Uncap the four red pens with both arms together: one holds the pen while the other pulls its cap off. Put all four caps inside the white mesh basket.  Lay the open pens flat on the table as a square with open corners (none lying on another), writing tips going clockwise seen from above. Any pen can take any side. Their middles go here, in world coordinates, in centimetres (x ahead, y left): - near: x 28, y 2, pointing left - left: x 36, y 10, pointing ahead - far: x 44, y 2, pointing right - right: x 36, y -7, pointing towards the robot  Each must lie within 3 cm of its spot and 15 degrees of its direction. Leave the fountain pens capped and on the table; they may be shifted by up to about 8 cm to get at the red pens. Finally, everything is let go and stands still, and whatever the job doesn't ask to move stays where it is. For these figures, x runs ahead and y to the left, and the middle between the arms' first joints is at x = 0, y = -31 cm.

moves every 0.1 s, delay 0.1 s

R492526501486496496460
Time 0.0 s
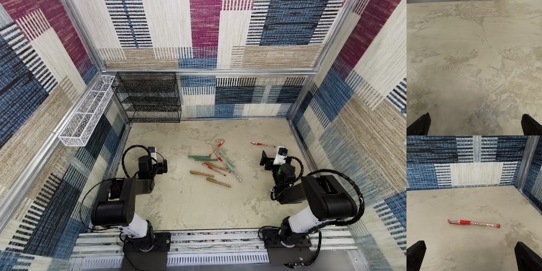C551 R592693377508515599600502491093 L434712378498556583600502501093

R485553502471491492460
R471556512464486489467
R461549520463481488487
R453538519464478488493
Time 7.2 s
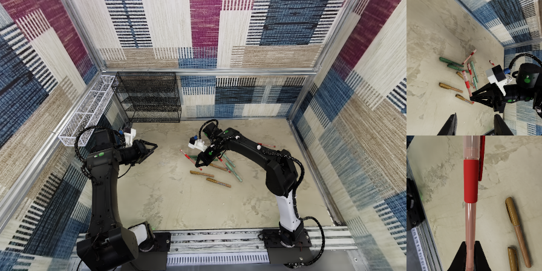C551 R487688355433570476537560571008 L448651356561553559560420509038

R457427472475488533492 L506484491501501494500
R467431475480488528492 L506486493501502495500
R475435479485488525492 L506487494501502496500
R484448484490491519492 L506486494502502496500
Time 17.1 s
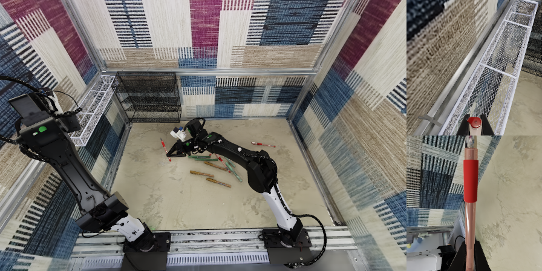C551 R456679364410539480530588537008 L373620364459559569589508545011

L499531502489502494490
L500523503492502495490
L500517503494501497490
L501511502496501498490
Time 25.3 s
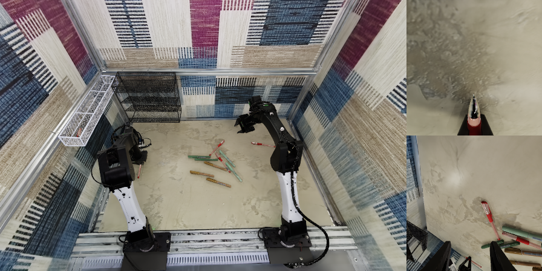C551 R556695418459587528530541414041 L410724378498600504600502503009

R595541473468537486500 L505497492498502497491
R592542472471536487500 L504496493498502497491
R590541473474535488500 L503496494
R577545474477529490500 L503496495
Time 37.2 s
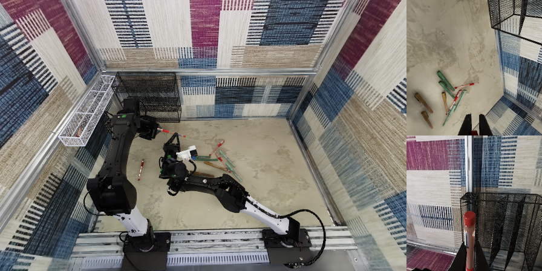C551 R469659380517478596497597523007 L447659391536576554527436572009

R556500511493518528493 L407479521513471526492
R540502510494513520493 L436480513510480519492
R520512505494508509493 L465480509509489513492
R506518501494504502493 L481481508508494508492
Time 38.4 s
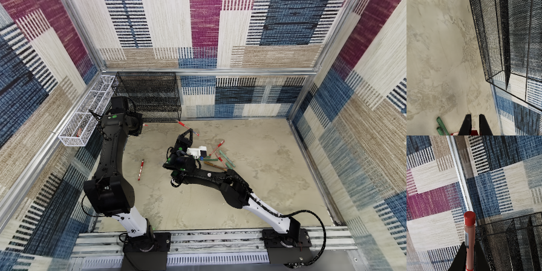C551 R485656383538490592473594521007 L423656397502575567523435572009

R496509500 L499495498
R497507500 L500497498
R499502499
R500496499 L500502499
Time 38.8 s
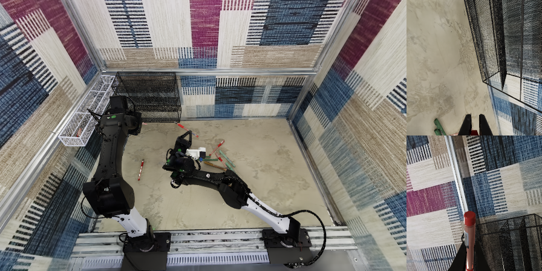C551 R484660384538490592477595520007 L423653396502573568523433571009

R501495499 L500503499
R501495499 L500503499
R501497500 L500503499
R500497500 L500503499
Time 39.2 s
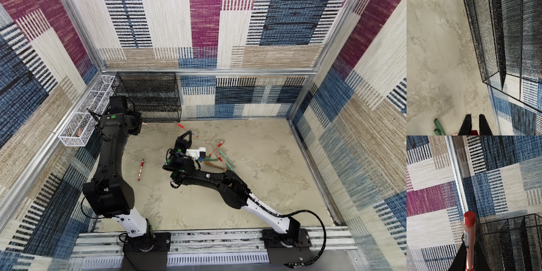C551 R484659384538490592476595520007 L423653396502573568523433571009

R500498500 L500503499
R500498500 L500503500
L501503500
L501503500
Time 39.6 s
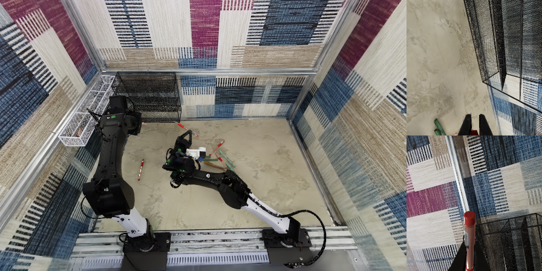C551 R484658383538490592475595520007 L423654396501573568523433571009

R491488505507494493493 L498495492499508510492
R482475510514489486493 L495487485500516521492
R476469515519485482493 L488469476503520530492
R476462519521483480493 L483456469505522534492
R474464519520481480493 L475449467506521536492
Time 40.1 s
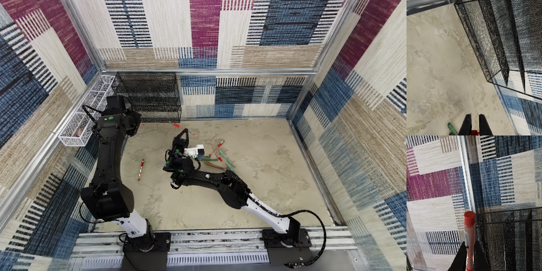C551 R477655385524475594487595529007 L420646391497570572548438562009

R476467521518481480493 L470449468505520538492
R476465518517479482493 L467449470504519539492
R475463514516477484493 L466451471503518540492
R474467509514475485493 L466453470501517540492
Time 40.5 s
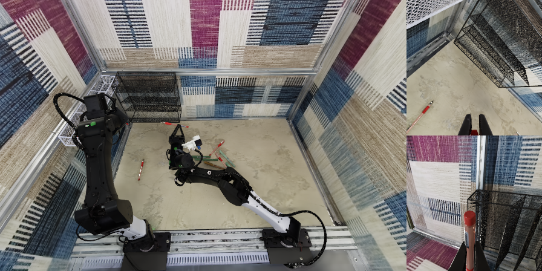C551 R469655392499460592503592540007 L408630381484560578577457548009

R474472506512474485493 L466453470500516541492
R475480503509473486493 L467456469497515540492
R476485502508473486493 L468460468495515539492
R479489499505473488493 L459473471492507528492
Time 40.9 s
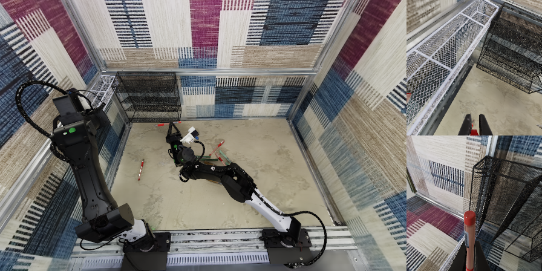C551 R459656395468458585510587547007 L394617370469551580591492541009

R481492497504472489493 L449486475490500517492
R485495493501472490493 L449512490486497505492
R487495491500472491493 L452540504482497495492
R491497488498472492493 L471555512480500490492
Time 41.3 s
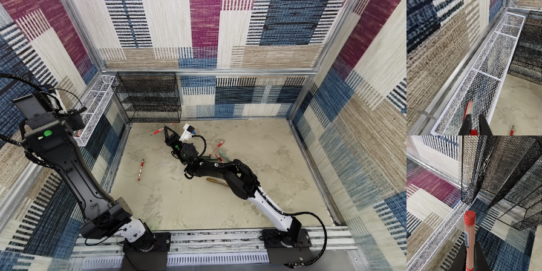C551 R451665395439469573513587548007 L377613363456552573588510546009

R494497485497472493493 L485553511482501488492
R499499483495473494493 L496534507488502492492
R502500481494474494493 L498519506493502495492
R506499479492474495493 L499509505497501498492
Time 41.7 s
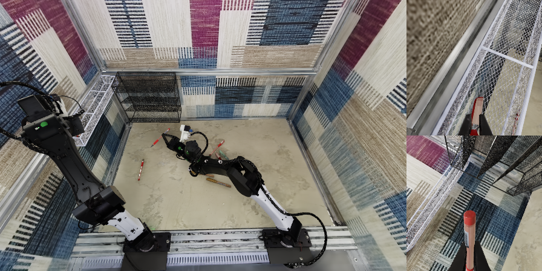C551 R448676390418485555513589544007 L372627365463567564590508544009

R508498477491475496493 L499506506
R512497475490475497493 L499506506498501498514
R514497474489476497493 L499506506499501498512
R518495477489479498493 L499506506499501498509
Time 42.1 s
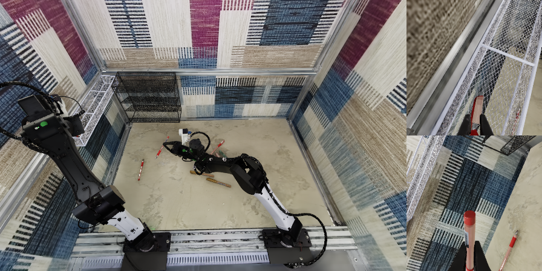C551 R449686383405501532512593534007 L372627365463567564590509543020

R521492481490483499493 L499506506
R520484489493489501493 L501493506503500500500
R518477496497494503493 L503478504508499502500
R513471501500498505493 L519471505509499502518
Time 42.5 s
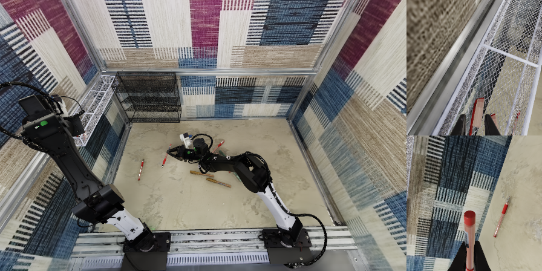C551 R453693378402510517514596523007 L372628366463567564590508544020

R510468503502500506493 L535470507508500501518
R508467504503502506493 L556483519504505499510
R508467505504502506493 L569495525500509497500
R508467506504503506493 L574511523495512496500
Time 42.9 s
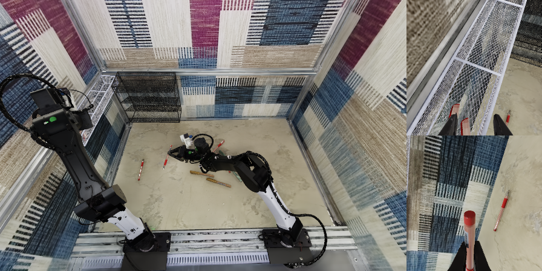C551 R454693377402511515514596522008 L386624374468565569593507536037

R508467506504503506492 L572524520491513495500
R507469506504503506492 L568536512488513495500
R505477506504502505492 L566543507485514496500
R502489504502501503492 L564547499484515497500
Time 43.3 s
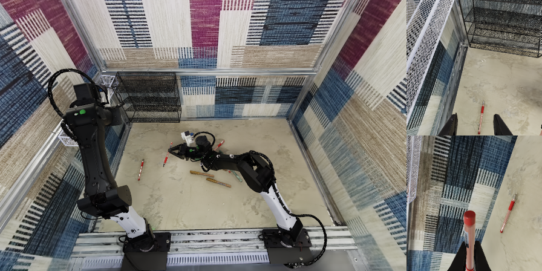C551 R455685378402506516510596525008 L412635382486575565599505515037

L562547494484516498500
R499504500 L559551485484517498500
R499505500 L557551480484519499500
R499505500 L554551473484519499500
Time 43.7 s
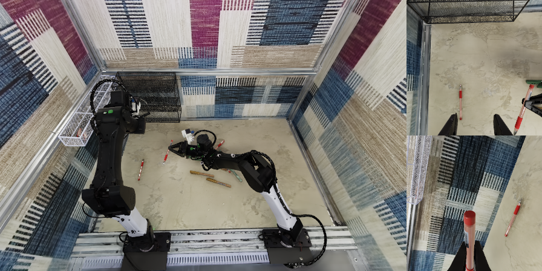C551 R456684378402505517509596526008 L432654380500588548600504494037

R499505500 L551549471485520500500
R499505500 L543544469487518499500
R499505500 L536539468488516499500
R499505500 L525527473492511498500
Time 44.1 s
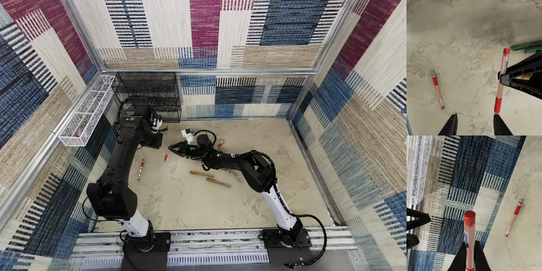C551 R456684378402505517509596526008 L447672370507595530597501474037

R499505500 L518518478494507498500
R499505500 L510507485498504498500
R499505500 L506501490
R500505500 L505498492
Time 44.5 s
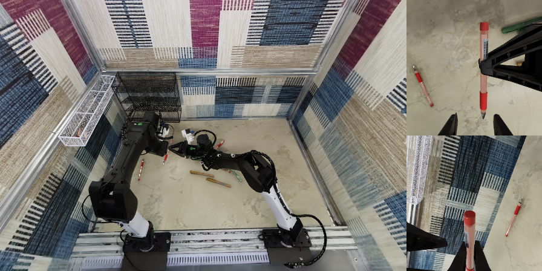C551 R456684378402505517509596526008 L450677367508597525595500469037

R500505501 L505497492
R500505501 L504498492
R500504500 L504498493
R500504500 L502500495
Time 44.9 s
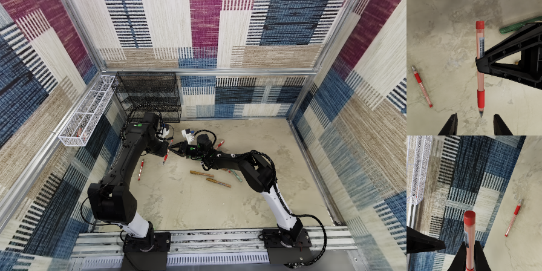C551 R456684378402505517509596526008 L451676366509596526595499468037

R500504500 L501501496
R500504500 L500502497
R500504500 L500501498
R500503500
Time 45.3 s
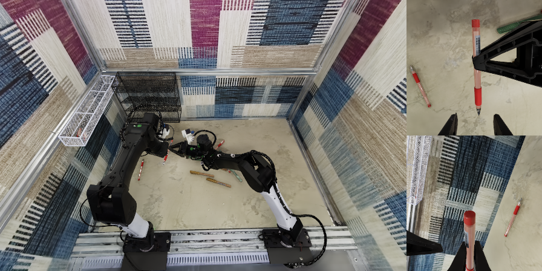C551 R456684378402505517509596525008 L451676365510596526595499468037

L500501498
hold
hold
hold
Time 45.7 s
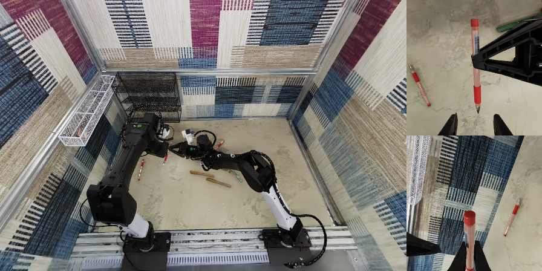C551 R456685378402505517509596525008 L451676365510596525595498468037

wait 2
L502511508502497499500
L504522517505494499500
L505534514502495499500
L505539512501496500500
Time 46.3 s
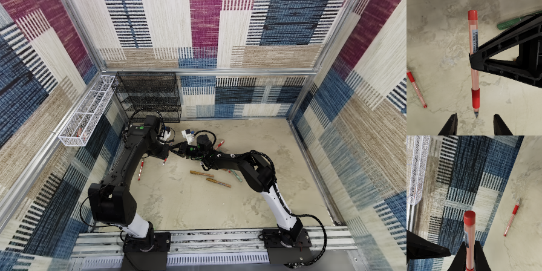C551 R456685378402505517509596525008 L452683364510597523595497469037

L502533509500497500500
L500528506498497501500
L499517508500497501500
L499511509
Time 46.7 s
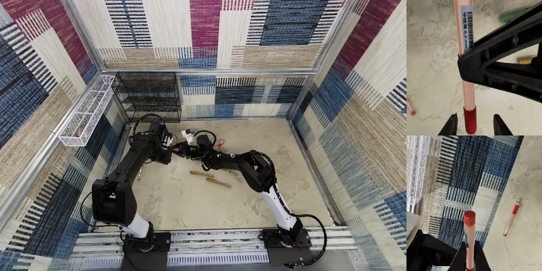C551 R456685378402505517509596525008 L453691363510597521595496470037

L499508508501497501462
L498506508500498501462
L498506507500498501484
L501505506500499500491
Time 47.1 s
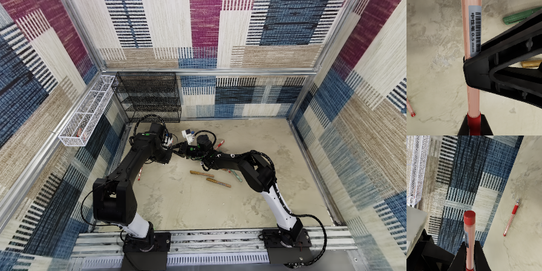C551 R456685379402506517510596525007 L453692364509597522596497471009

R499497500 L500503505500499500491
R499495500 L500501504500499500491
R499494500 L499500503
R499494499 L499499502
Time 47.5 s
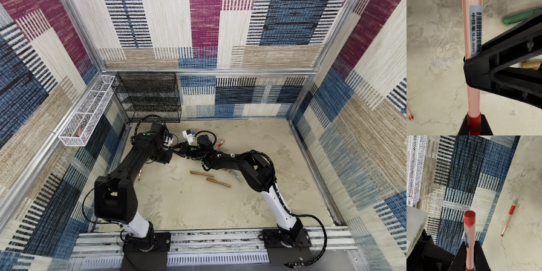C551 R456687379402507518511596524007 L453693365510597521596497471009

R499493499501500501523 L498494502502499500491
R499492499501500502523 L497488503503498500491
R512506498501501495518 L498489502503499500491
R524521497501501489500 L498489502
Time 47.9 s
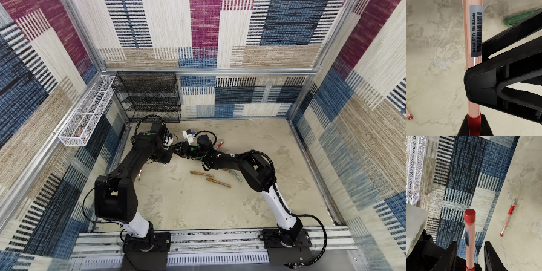C551 R456687379402507518511596524029 L453693366510597522596497472009

R542539510500506475512 L497500499498490500491
R553546524500510465512 L497509498495480500491
R560542536502511459507 L502529497490475502491
R562539536503509456500 L508547496486475503491
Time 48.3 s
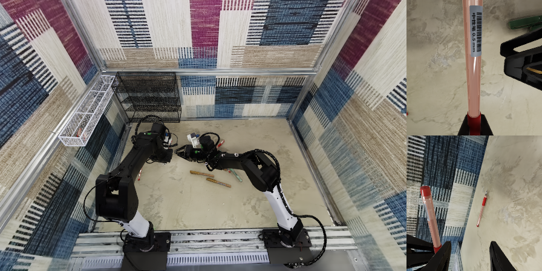C551 R468700383408532524537590522040 L453696366507598519599495486009

R562535525502503454500 L509558494486483504491
R563530512501499453500 L507562490488490504491
R569528498498494452500 L501549488492495503491
R575526490495492452500 L498536490496497502491
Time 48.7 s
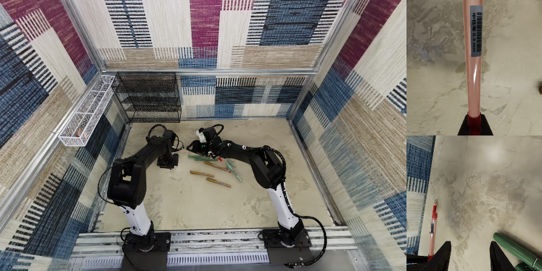C551 R484708392430565529571566523040 L457716364502600504600498500009

R580519481491488452500 L497524491497499501491
R582514474489486453500 L496519489496500502491
R583509465486483454500 L496513489496500502491
R584511457482481454500 L496508489496500502491
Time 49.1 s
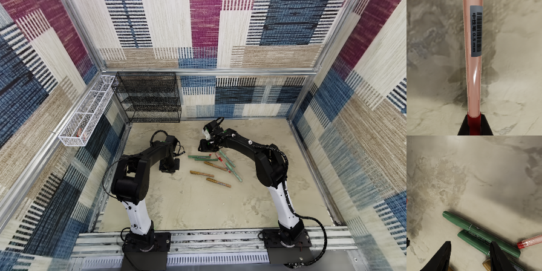C551 R502708392457588523588535531040 L457722363501600502600499502009

R578509457481480457500 L496503490497501501491
R572507461481480461500 L497502490497501501491
R556516470484484469500 L496502490497501501491
R543523479488488477500 L496502489497501501491
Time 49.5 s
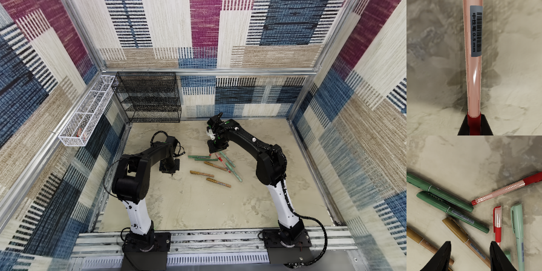C551 R517705387484598512589509545040 L456723363501600502600499502009

R534530478487492482500 L497501490497501501491
R530533476486496486500 L497499494
R527529476486498488500 L498497497
R524525478487499490500 L498497498
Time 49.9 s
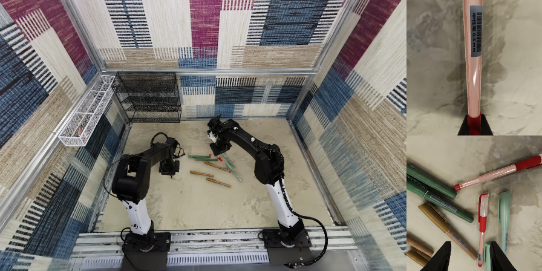C551 R521710384493600507586503550041 L456724361501600500600499502009

R519517483490500492500 L499497499
R518514483491500493500 L500497500
R518514483491501493500 L500497501
R517513484491501493500 L500497501
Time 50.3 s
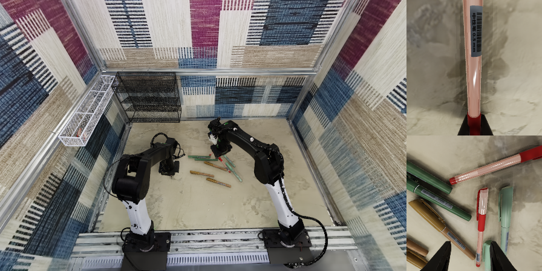C551 R523712383495600505586502551041 L456724360500600499600500501009

R515509487492501494500 L500497502
R512507489494500495500 L501497502
R508505492495500496500 L501498501
R503503494497500498500 L500498501
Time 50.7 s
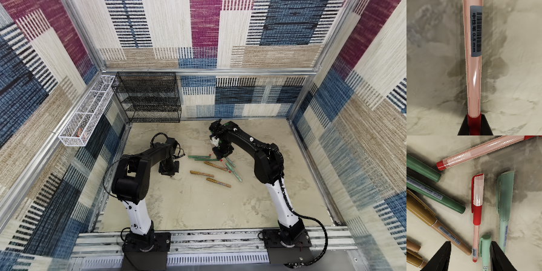C551 R526713381499600500586501550041 L456723360500600499600500501009

R501502497
hold
R498498501
R498498501
